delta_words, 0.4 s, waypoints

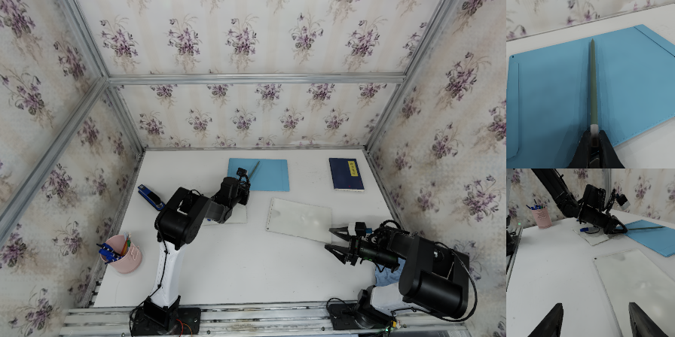R 273 770 347, -90 14 41, 42 9 90, 60. L -26 862 627, 36 47 81, 92 0 -40, 5. Camera 882, 1 76 65, 100 -2 0

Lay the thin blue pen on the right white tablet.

R right 0 tipaway 0 open 1 L left 2 up 9 near 5 tipnear 1 open 17
